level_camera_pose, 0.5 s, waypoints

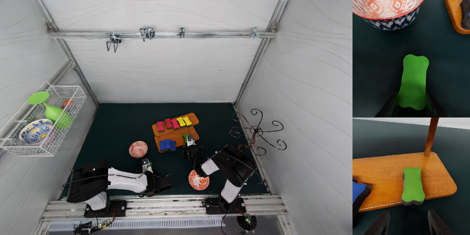R 83 838 468, -18 47 87, 98 0 20, 50. L -154 856 298, -20 71 68, 96 -1 29, 37. Camera 879, 0 76 64, 100 -1 0
R521710367482547587598500520050 L461714325480571568596499529037

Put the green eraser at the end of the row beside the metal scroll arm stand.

R518711377477546585596499526050 L460706323478571567595501531052
